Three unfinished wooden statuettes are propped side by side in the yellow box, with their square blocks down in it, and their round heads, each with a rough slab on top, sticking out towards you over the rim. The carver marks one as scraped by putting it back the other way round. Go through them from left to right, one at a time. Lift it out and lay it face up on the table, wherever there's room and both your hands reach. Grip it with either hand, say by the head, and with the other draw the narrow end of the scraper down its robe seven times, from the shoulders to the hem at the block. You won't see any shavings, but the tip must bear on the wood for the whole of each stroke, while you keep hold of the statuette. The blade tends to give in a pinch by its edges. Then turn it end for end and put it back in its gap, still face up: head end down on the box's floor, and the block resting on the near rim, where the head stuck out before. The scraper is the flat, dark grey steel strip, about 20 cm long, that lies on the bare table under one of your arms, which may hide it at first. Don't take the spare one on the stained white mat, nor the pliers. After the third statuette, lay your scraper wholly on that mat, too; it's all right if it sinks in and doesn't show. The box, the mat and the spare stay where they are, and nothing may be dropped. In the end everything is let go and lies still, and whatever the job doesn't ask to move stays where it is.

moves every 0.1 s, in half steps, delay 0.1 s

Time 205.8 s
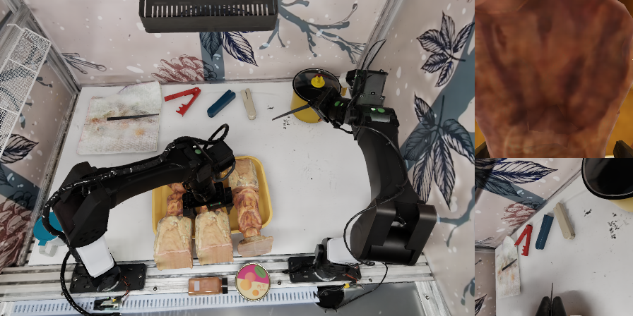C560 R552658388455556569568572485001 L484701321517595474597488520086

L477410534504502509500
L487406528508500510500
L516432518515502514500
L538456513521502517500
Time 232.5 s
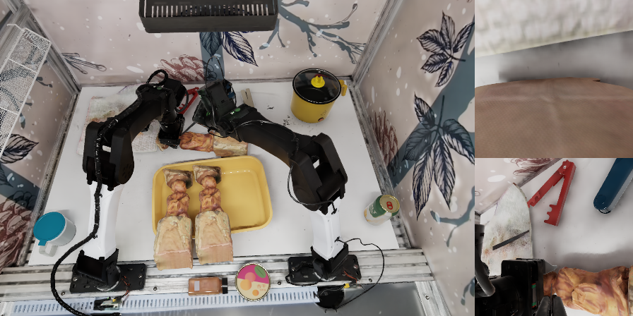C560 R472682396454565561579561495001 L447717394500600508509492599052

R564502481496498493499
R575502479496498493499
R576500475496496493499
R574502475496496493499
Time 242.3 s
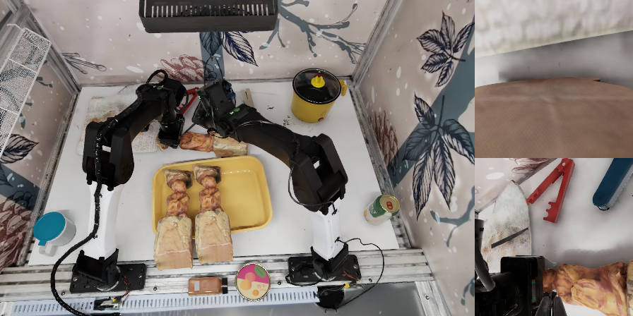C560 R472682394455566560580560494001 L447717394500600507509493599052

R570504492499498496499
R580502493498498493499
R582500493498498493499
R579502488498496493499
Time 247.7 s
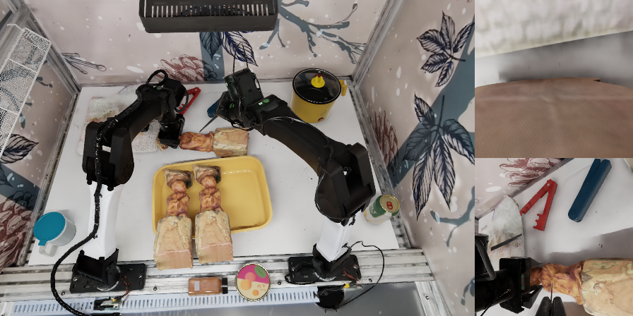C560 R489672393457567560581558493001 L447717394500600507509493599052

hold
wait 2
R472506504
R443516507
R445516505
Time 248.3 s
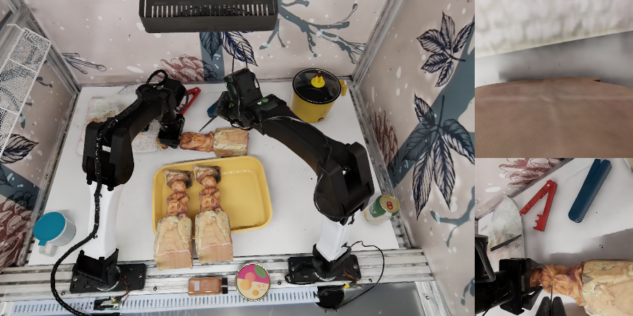C560 R488672394457567560581558493001 L447717394500600507509493599052

R436520503502500500500
R434512509
R443500513505506503500
R454512510505502505500
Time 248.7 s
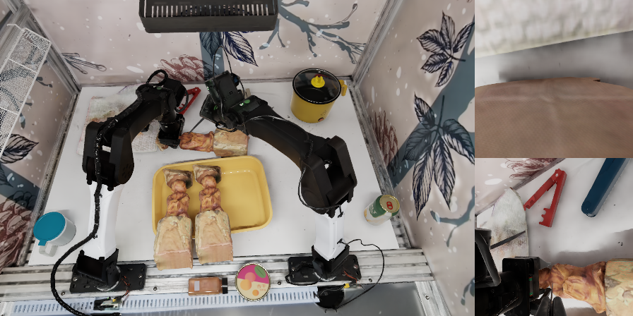C560 R477676395457568559582557493001 L447717394500600507509493599052

R472524506505502505500
R492534506505500505500
R506548501501500502500
R522544493
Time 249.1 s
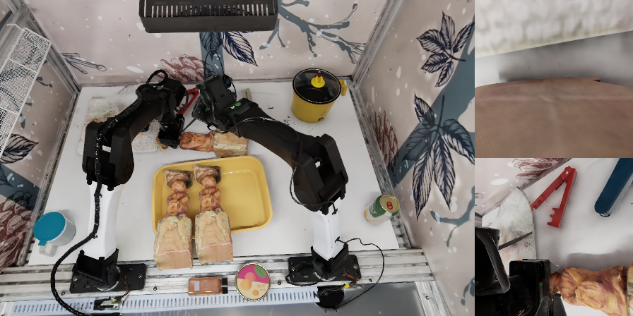C560 R473679395456567560581559494001 L447717394500600507509493599052

R530520495500498500499
R546510489
R563504486497496495499
R578502484498496493499
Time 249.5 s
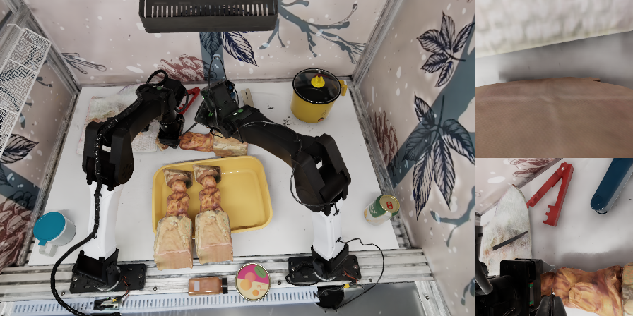C560 R476682395454565561579561494001 L447717394500600507509493599052

R580502482498496493499
R577504480498494493499
R573504481497494495499
R571510480497494495499
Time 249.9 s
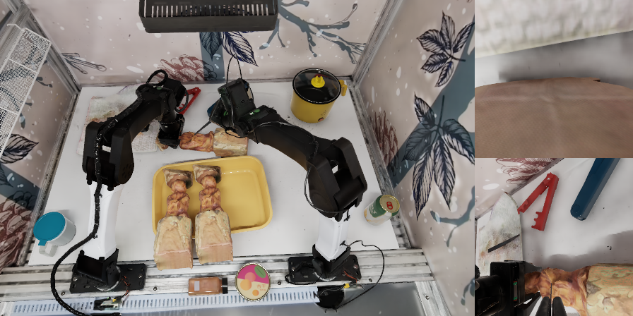C560 R485681395455565561579561494001 L447717394500600507509493599052

R571514478497494495499
R570510476496496493499
R566508473494496492499
R543478477494498492499
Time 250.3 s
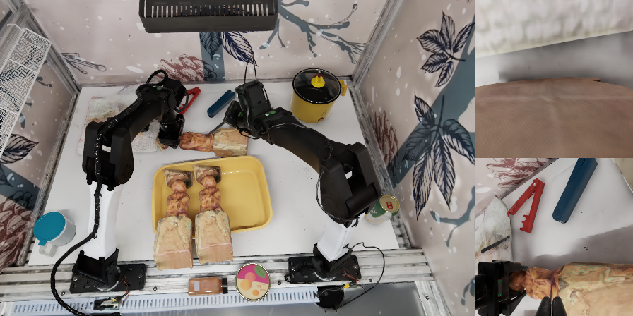C560 R495681394456566561580560493001 L447717394500600507509493599052

R526456479492502492499
R488454489496502493499
R455456497501504496499
R440474500
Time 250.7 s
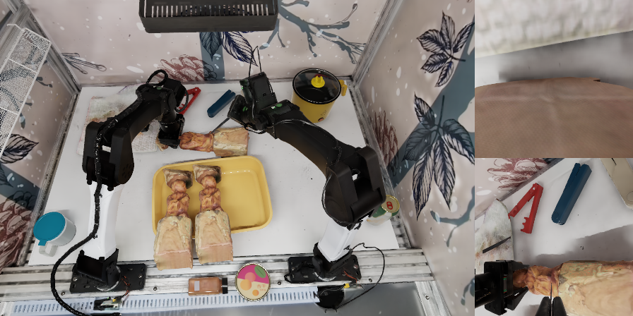C560 R497674394457567561580559492001 L447717394500600507509493599052

R424506498
R426522501495502497499
R425520504
R429520503500502500499
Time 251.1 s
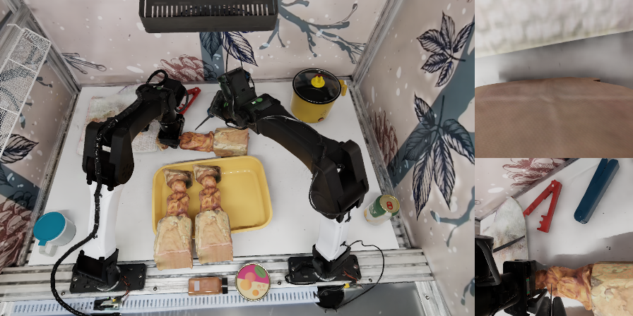C560 R484672395457567561581558493001 L447717394500600507509493599052

R435520507501500502499
R452528505
R463534509505500505499
R486536507505500503499
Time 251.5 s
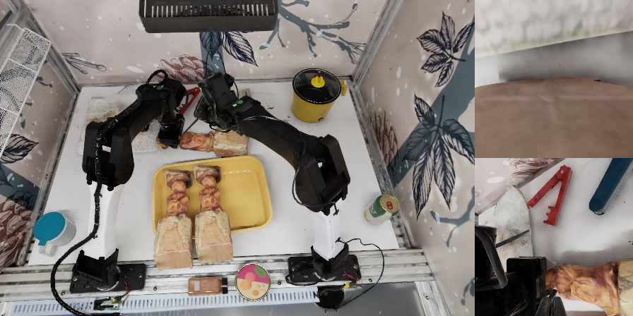C560 R474677395457568559581558493001 L447717394500600507509493599052

R503538503505500503499
R522532495
R534516494502498500499
R550506489
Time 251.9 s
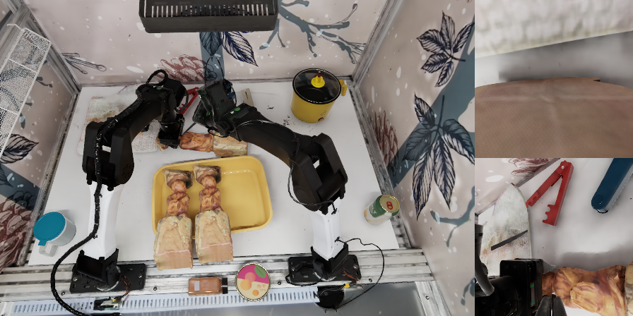C560 R472682395455566561580560494001 L447717394500600507509493599052

R565502487497496495499
R576502485497496495499
R578502482498496493499
R575502479497494495499
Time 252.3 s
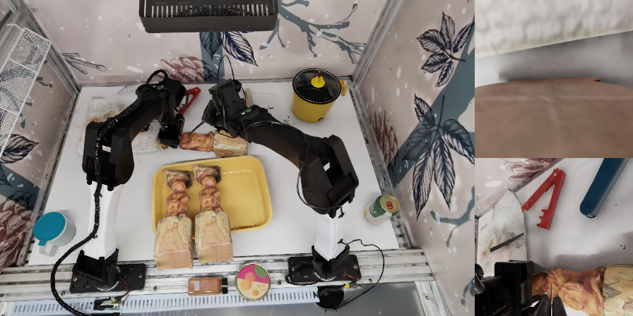C560 R480681395455565561579561494001 L447717394500600507509493599052

R573504481498494493499
R571510478497494495499
R571514478497494495499
R570510476495496495499
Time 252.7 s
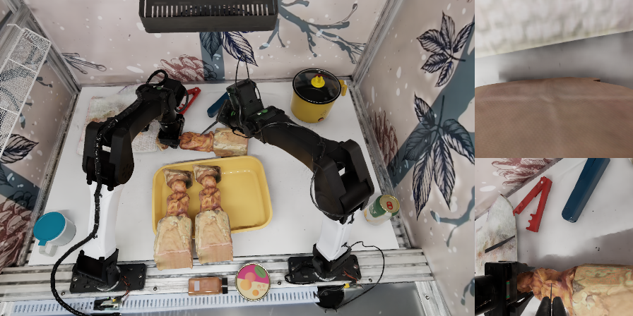C560 R491681395455566561580560493001 L447717394500600507509493599052

R568508475494496492499
R539478476494496492499
R523458475492496490499
R522444477494496492499
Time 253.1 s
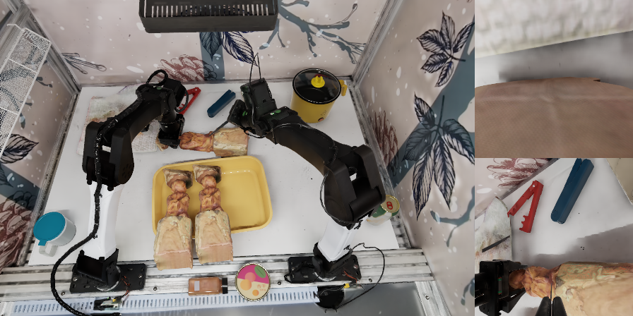C560 R498679393456567560580560492001 L447717394500600507509493599052

R529432480497496495499
R550430479500496500499 L500500500500500500539
R565426479501496504499 L502500500500500500539
R554436482503496505499 L502500500500500500532
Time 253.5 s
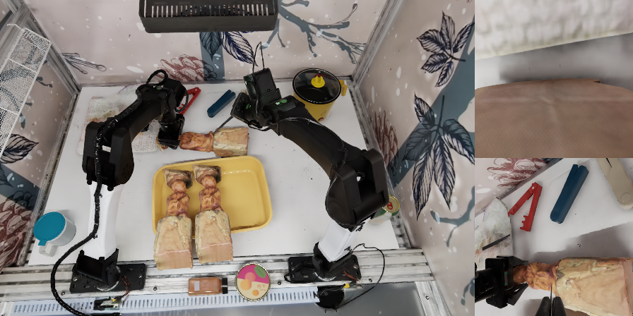C560 R502671393458569558581557491001 L446717394499600507509493599073

R556442481504494507499 L512500501
R560448480506494510499 L518500500501502494500
R557458479503492511499 L518500500501502494500
R571466478503496511499 L517480496499502494500
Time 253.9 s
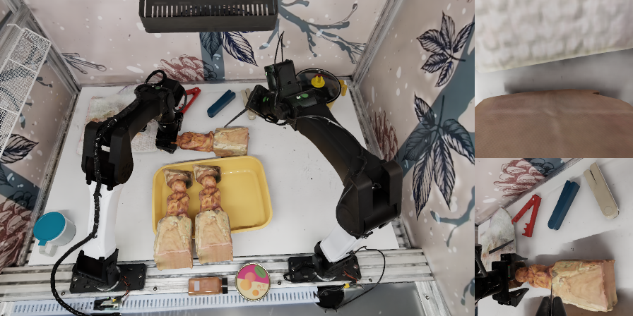C560 R512663393457567561579560490001 L444717394497600507508493599090

R570482474501494513499 L514460493
R569494471501494513499 L508448492497500497500
R571492470501494513499 L512432484498498500500
R571488472503494513499 L518426478
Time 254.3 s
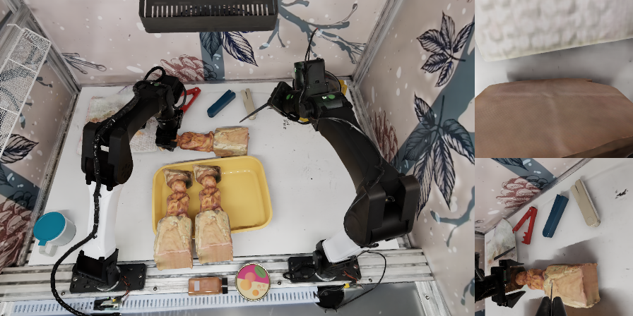C560 R526660392456564563576564488001 L445712395499600507508493599090

R564484472503494511499 L520430470495496503500
R566486473503494511500 L542436471501494506500
R565488470503494511500 L560446473504492507500
R557492470503494511500 L561460476506492508500
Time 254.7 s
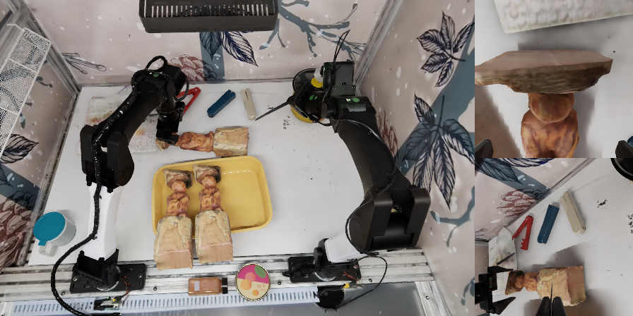C560 R541658391455561566572568486001 L451700393498600510507491599090

R547494474502496511500 L567468479506494508500
R534494477502496509500 L562478482508492510500
R528494480502496507500 L557486485506492510500
R523494481503496505500 L546506487502492511500
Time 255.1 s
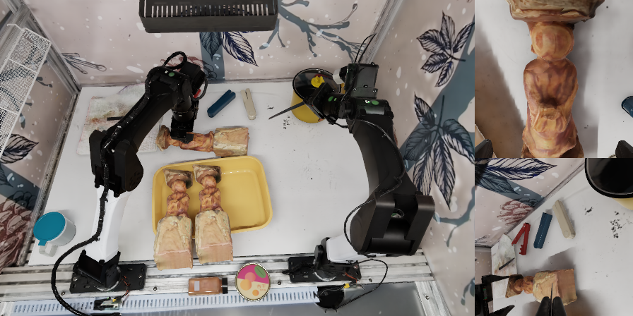C560 R550658391456559567569570483001 L462693391497599516507484599090

R509494482503494505500 L538520489498496510500
R498494481503494505500 L527534492496496509500
R490494481503492505500 L522536493496498509500
R490494481503492503500 L519532496496498507500
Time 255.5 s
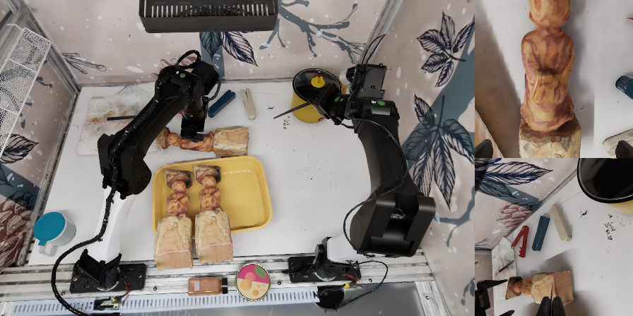C560 R553658391456559568568571483001 L469690389496598520507481598090

R492494482503494503500 L521530497496500507500
R492496482501494502500 L519530496497500505500
R493494486501494502500 L517532496496500507500
R496498493 L517534496496500507500
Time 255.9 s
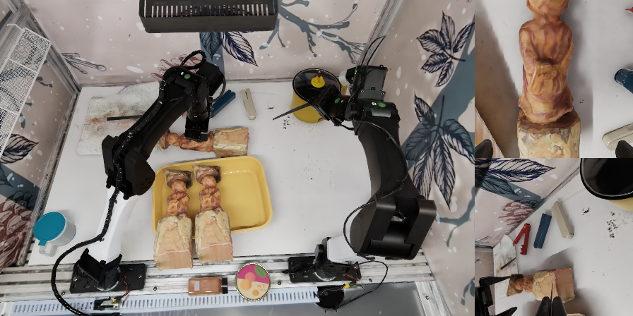C560 R552657389455558568568571484001 L472689389496598521507479598090

R499502496 L515534497496500507500
R499504498 L511534498494500507500
L506534499494500507500
L502536500494500507500
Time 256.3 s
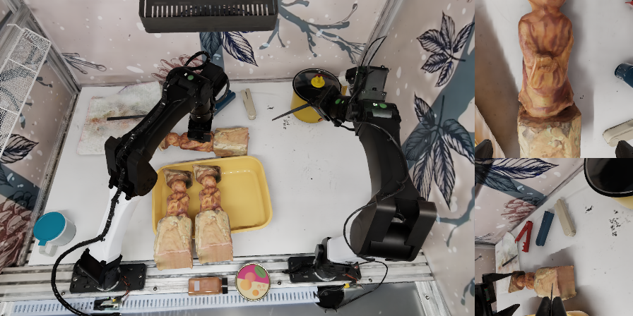C560 R552657388453558567568572486001 L474689389496597522508478597090

L500536498492500506500
L501536496492500506500
L501536496492500506500
L500532498495500505500
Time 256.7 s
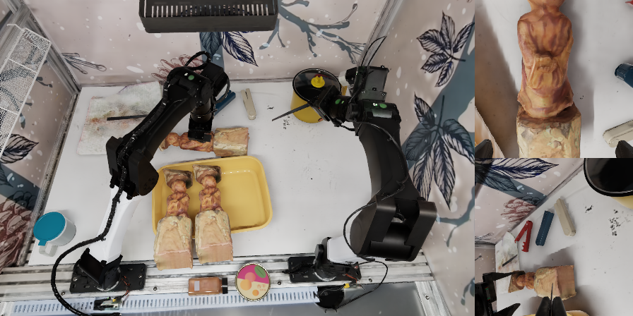C560 R552657388453558567568572486001 L474690389495598521508479597090

L500522498
L500510498
L504504501
L503500503
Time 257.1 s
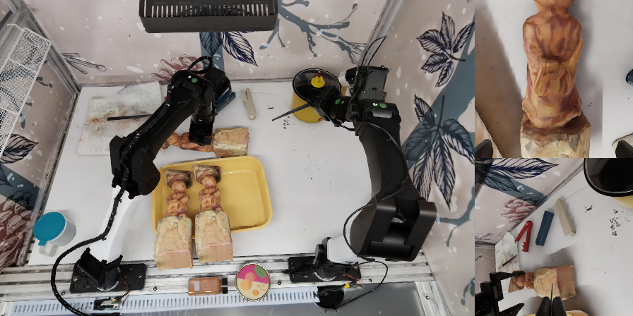C560 R552657388453558567568572486001 L474693388493598519508482598090

hold
hold
hold
hold
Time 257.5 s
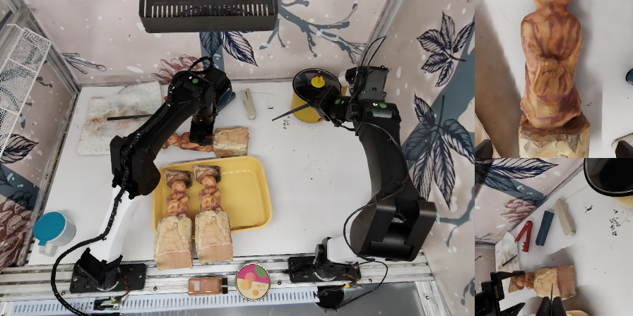C560 R552657388453558567568572486001 L474694388493598519508481598090

hold
L490524506498500501500
L480552514495500503500
L478556515495500503500
L484556525
